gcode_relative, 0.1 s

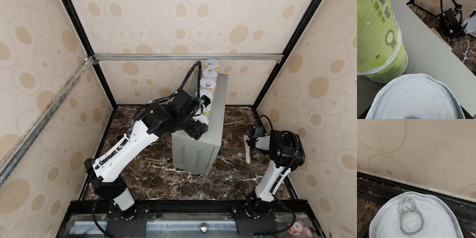R 359 -523 39, 21 -83 -51, -97 -26 1, 78. L 252 -23 392, 46 -57 -68, -78 -62 0, 74. Camera -127 69 872, 65 -2 -76, -1 -100 1

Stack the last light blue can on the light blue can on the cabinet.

T1 G91 G1 X0.0 Y0.0 Z0.0 A0.0 B0.0 C0.0 S60.6
T2 G91 G1 X-0.1 Y-0.1 Z-1.0 A0.2 B0.0 C0.0 S92.4
